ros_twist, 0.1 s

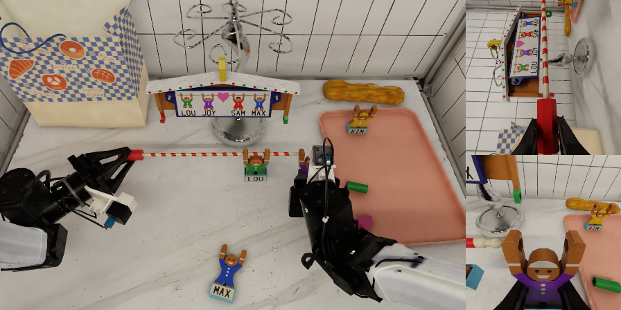R 351 -160 123, 93 -3 -37, -2 -100 4, 35. L 374 206 154, 67 -74 0, -4 -4 -100, 20. Camera 4 5 714, 56 -1 -83, -1 -100 1

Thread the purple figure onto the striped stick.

right_twist: {linear: {x: -0.001, y: 0.046, z: -0.001}, angular: {x: 0.00, y: 0.00, z: 0.00}}
right_gripper: {position: 0.000}
left_twist: {linear: {x: 0.000, y: 0.000, z: 0.000}, angular: {x: 0.00, y: 0.00, z: 0.00}}
left_gripper: {position: 0.000}
